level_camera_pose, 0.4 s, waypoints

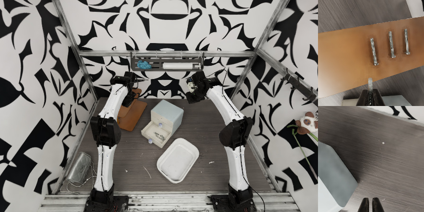R 212 607 638, -15 88 45, 95 0 31, 3. L -187 626 622, -15 92 35, 47 -24 85, 4. Camera 820, 2 72 69, 100 -2 0
R553652410485588545595500531003 L453656406485592535547476585004

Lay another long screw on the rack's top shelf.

L443661407480592533537476590000
